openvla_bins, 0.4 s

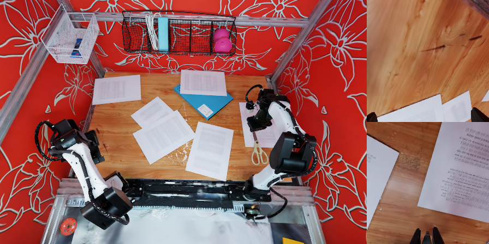R 355 39 925, -3 49 87, 97 -21 15, 10. L -384 122 807, -8 22 97, -39 -90 17, 94. Camera 939, 2 -47 -88

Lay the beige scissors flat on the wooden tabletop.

152 165 139 113 114 79 0 99 162 120 107 115 105 252
